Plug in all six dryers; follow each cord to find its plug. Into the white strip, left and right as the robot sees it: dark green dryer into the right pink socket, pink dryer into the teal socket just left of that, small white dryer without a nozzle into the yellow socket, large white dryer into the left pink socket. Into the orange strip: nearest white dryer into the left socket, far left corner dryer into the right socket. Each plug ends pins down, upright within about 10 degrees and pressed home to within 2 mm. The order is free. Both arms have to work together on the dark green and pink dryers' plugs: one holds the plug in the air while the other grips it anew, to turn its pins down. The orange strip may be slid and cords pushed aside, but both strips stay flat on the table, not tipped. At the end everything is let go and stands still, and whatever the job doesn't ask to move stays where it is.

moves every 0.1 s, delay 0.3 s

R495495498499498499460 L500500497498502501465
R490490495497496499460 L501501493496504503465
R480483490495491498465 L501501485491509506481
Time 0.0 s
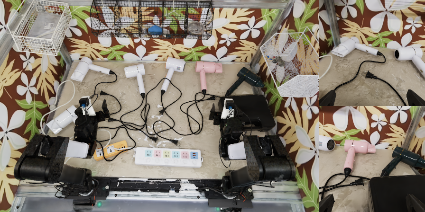C559 R576698369512518598599491490096 L421693373491513599599495509096

R471482487492487496485 L501503478486513509500
R464490486487484495492 L503511473481516512500
R462498485484483494500 L508522471476519513500
R462506484481482493500 L510531472472520514500
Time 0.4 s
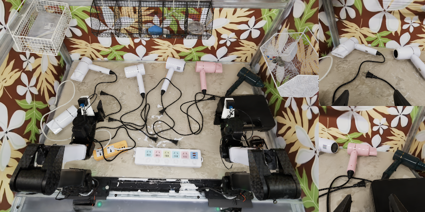C559 R573693367508517598599491493047 L421690371494514599600498506061

R463509482481482492500 L510528472472521513500
R463509481482482492500 L511522471473521513500
R463506480484482493500 L511519469475521512500
R463505480485483493500 L511517467475522512500
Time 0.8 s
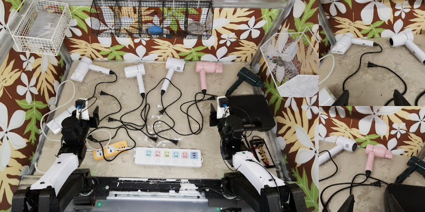C559 R562687363492525596598487511044 L420690363505528596599510492061

R464503480486483493500 L510516465476522512500
R464502480487483494500 L510513464477522511500
R466502480488483494500 L511511464478522511500
R465503480489483494500 L510509464479522511500
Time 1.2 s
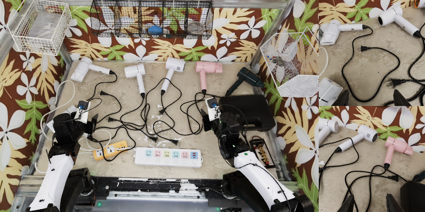C559 R550688357477540589594485531044 L420692356515549586594519473061

R465505480489482494500 L509508464479521511500
R464506480489482494500 L508508463479521511500
R465506480489483495500 L507508462479521510500
R464507480490483495500 L506507462479520510500
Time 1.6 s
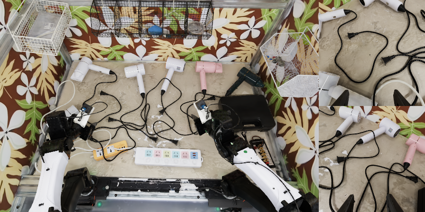C559 R538689352464552578586485549044 L421693348522566572585524452061

R464508481490483495500 L505505462479519511500
R464509481490482496500 L504505462479519511500
R464510481490482496500 L502505462479519512500
R463511481491482497500 L502505461479519512500
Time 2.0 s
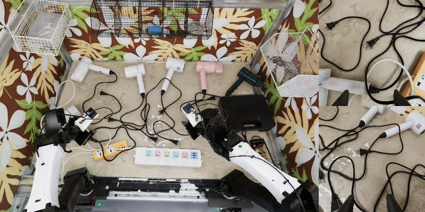C559 R527693346455563564575487565044 L422695339525581553571522433061

R462512480491482497500 L501504461479519512500
R462515480491482497500 L501502461479518513500
R464515482492483497500 L500501463480517512500
R473509487494487499500 L499501470484513509500
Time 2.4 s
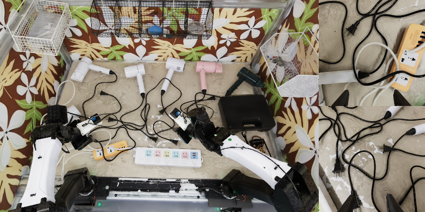C559 R517699340449572547562493578044 L423696331522592533556516419061

R479509491496489500500 L497502474487509507500
R482507494498491501500 L497502478489508506500
R481508495498492501500 L499501481490507505500
R481506496499493502500 L499501483491506505500
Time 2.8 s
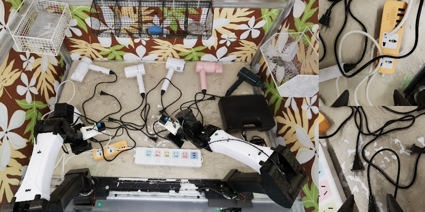C559 R508707335446578532550499587044 L424697323516597516541508409061

R484500499500494503500 L499499486493504503500
R487498501501496504500 L499502489495503502500
R489499501502497504500 L499504490496502501500
R491502501502497503500 L500506491496502501500
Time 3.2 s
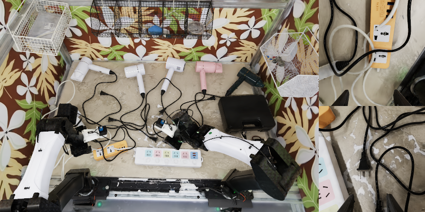C559 R505712333447581525545502589044 L423698320511599509535505406061

R493506499501497502500 L500509491495502501500
R495509497 L500511491495502501500
R496510497 L500510491496501500500
R496506497 L501508492497501500500
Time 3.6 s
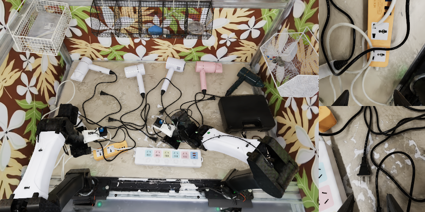C559 R504712334444579526544501590044 L423699319510599508534504406061

R495503497 L501505493496501500500
R495501497 L501504493496501500500
R496501497 L501503493496501500500
R497502496 L500502493497501500500
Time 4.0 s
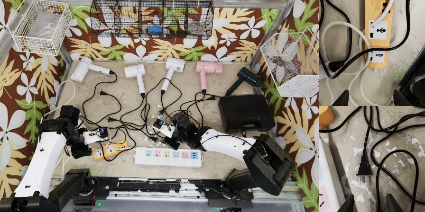C559 R503715334444579526543501590044 L423701319510599507533503406061

R497502496 L500503492496501500500
R497502496 L501502493497501500500
R498502497 L500502494497501500500
L500501494
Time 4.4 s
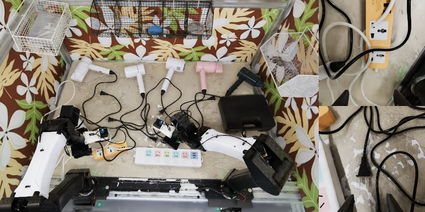C559 R503714334444578526543501590044 L423701319510599507533503406061

L500501496
L500501497
hold
hold
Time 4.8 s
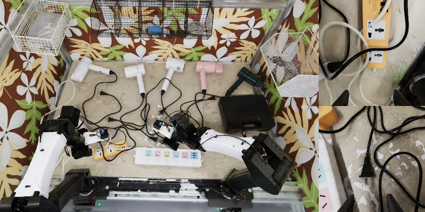C559 R502715333443578525541502591044 L423701318510599505532502405061

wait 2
L503512500
L506525499500502500500
L505522500
L504521507503500500500
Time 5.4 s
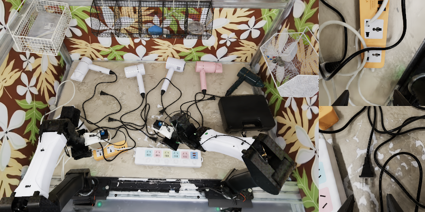C559 R502715333443578524541502591044 L423702317510599504532501405061

L502519512505498500500
L503522511505498500500
L502514510505498500500
L502511512505498500500
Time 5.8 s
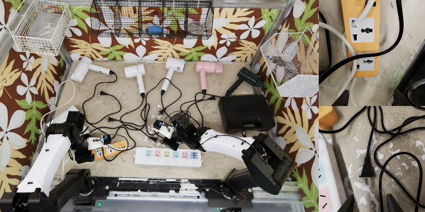C559 R502715333443578524541502591044 L424710314510600500529497404061

L501510512505498500500
L502511510504498500500
L502510508503498500500
L502508509503499500500
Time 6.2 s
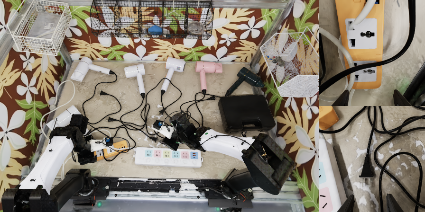C559 R502715333443578524541502591044 L425715315510600501529498404061

L501508508503498500500
L501509506
L501508507503499500500
L502505507503499500500
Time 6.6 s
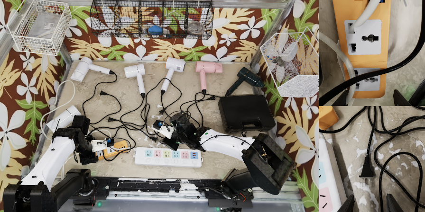C559 R502715333443578524541502591044 L425719316510600502529499404061

L502502507503499500500
L502500507503499500500
L501500506
L501500506
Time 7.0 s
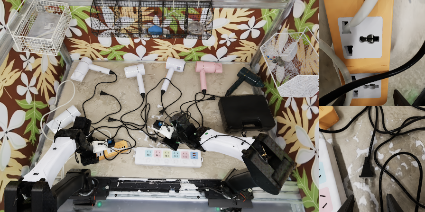C559 R502715333443578524541502591044 L425721316509600501529499404060

L501500506
L501500505
L501500504
L501500502
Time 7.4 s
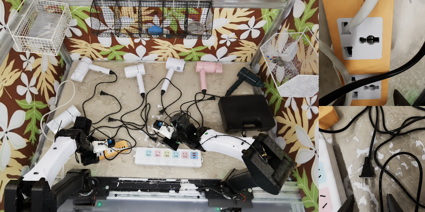C559 R502715333443578524541502591044 L425721316509600501529499404060

hold
hold
hold
R497503499 L500500500500500499481
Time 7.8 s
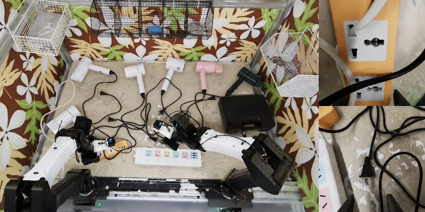C559 R502715333443578524541502591044 L426721317509600503530500405060

R494507499 L500500500500500499481
R491509498 L495500498500500499490
R491510499 L490500496499501499493
R490508502 L481500494499502499493
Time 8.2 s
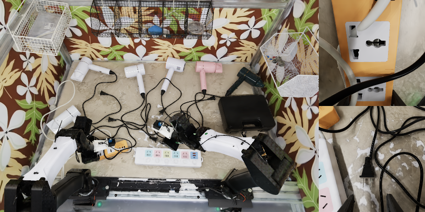C559 R502715332443579524541502591044 L426721317509600503530501405050

R490507504 L473500491499504500493
R490506506501503501500 L469500489499506501490
R491505507 L471500487499508501490
R493504505 L480500489498509501504
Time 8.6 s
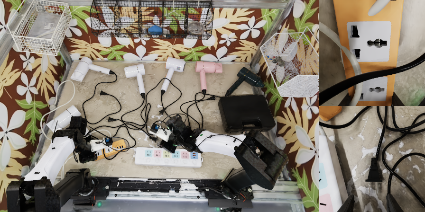C559 R499720331444580522539502592044 L422721317510599504533501406048

R494505503 L484500489498509500500
R494505502 L486500490497508500500
R495505501 L485499491498506500490
R496505500 L487499492498506500490
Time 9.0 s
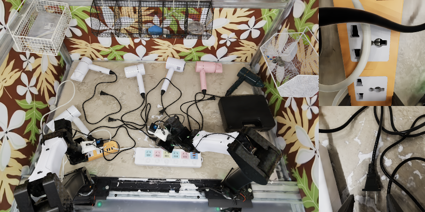C559 R497722333443578525541501591044 L413721316509599506532503405048

R497504499 L488499493498506500504
R498504498 L489499493498505501500
R499504498 L489499494498505501500
R499503497 L488499494498504501490
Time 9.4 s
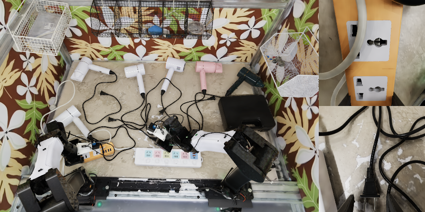C559 R496722334443578526542500591043 L409721314510599506529503404048

R499503497 L489499494498503501490
R499503497 L491499496498503502504
R500503497 L494499496498503502500
R501503498 L494499496498502502500
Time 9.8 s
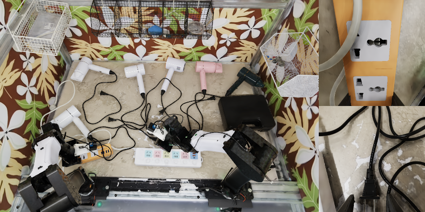C559 R495723334443577526542500591043 L407721314511599506527502404048

R502503498 L494499497498502502490
R502503498 L494499496498501502490
R502502498 L494499497498501502504
R502502498 L494499497498501502500
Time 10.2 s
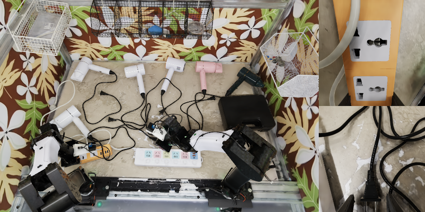C559 R495723334443578526542501591043 L406721313512599505526502403048

R502502498 L495499497498501502500
R502502498 L495499497498501502490
R502502498 L495499497498501502490
R501502498 L495499497498501502504
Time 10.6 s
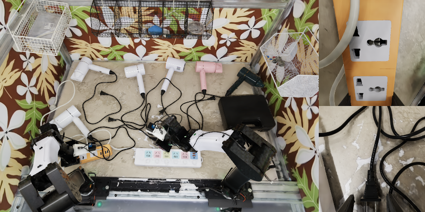C559 R495723334443578526542501591043 L406721313512599505526502403048

R501502498 L496499497
R501502498 L498499498499500501490
R501502498
R501501499 L501500499499500500504
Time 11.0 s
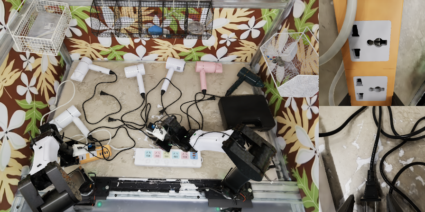C559 R495723334443578526542501591043 L405721313511599504525501403048

R501501499
hold
L502500499500499499490
hold
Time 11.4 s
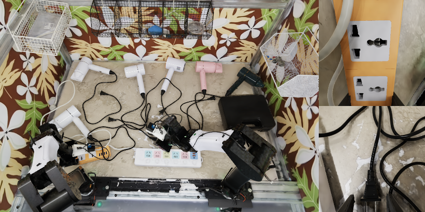C559 R495723334443578526542501591043 L405721313510599503524500403048

L502500500500499499504
hold
hold
R501501499500499500460 L501500499500500499514
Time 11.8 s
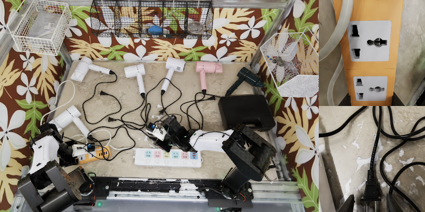C559 R495723334443578526542501591043 L405721313510599503524500403048

R501501499500499500460 L501500499500500499512
R498497503502500502477 L501500499500500499508
R498497504502500502479
R498497504502500501479
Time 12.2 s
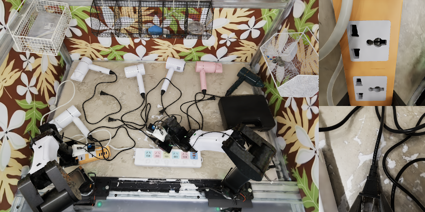C559 R496724332444580523541503591023 L405721312510599502524500403056

R498497504502500501479
R498497504 L501490501
R498497504 L501480501
R498487504 L500460502
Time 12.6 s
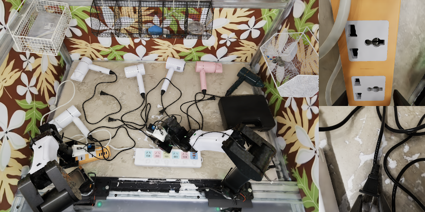C559 R496724332444580523541503591022 L405721312510599502525500403060

R498477504 L499445503
R497461503501500503490 L504439502503500499500
R494445504502500504490 L511441498504500497500
R484441505501496510490 L523456498507499491500
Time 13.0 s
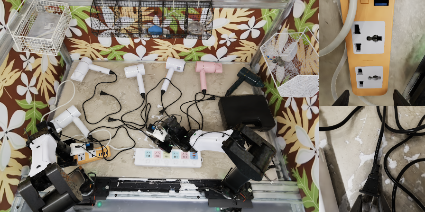C559 R496724332444580522541503591022 L404715313509600502525500403060

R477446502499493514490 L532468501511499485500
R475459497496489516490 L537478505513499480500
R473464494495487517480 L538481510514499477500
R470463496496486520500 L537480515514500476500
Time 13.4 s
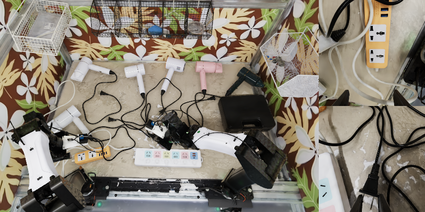C559 R494713332441578521539504592021 L405698314510599509525507403060

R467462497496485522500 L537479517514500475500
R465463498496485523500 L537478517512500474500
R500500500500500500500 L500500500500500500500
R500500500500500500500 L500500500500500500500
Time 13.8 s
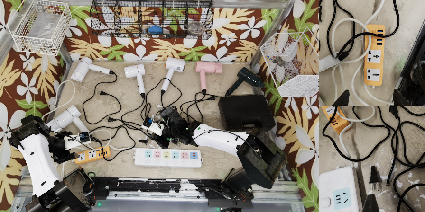C559 R488706329430570508526515595000 L415694315530594518530509405060

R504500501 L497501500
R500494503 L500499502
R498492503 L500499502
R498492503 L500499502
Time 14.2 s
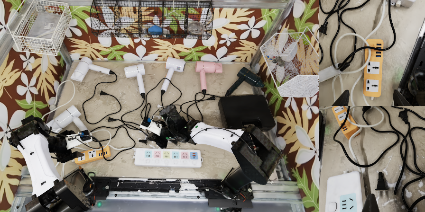C559 R485707328426567502521521596000 L419692315538590520531508405060

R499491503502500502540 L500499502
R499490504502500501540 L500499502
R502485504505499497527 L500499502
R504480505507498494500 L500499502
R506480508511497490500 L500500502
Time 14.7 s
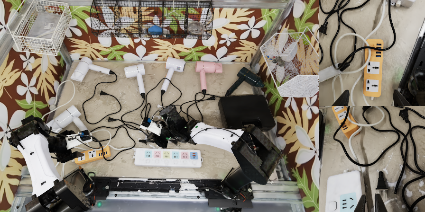C559 R486707328426568501521521596026 L419692315538590520531508405060

R509484510514497488500 L500500502
R510499507512497487500 L500500502
R510509504510497488500
R508511504508498490500
